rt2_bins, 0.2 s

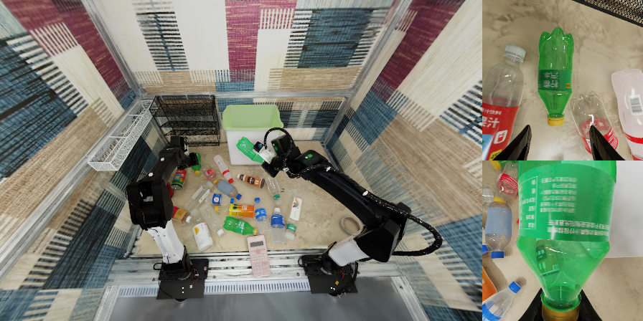R 370 -60 250, 57 35 -74, 72 -65 25, 29. L 488 330 119, 49 -6 -87, 20 -96 18, 57. Camera -44 56 795, 62 -1 -78, -3 -100 -1

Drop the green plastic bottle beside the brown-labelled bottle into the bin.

0 138 127 140 136 123 123 255 128 130 128 126 131 128 102
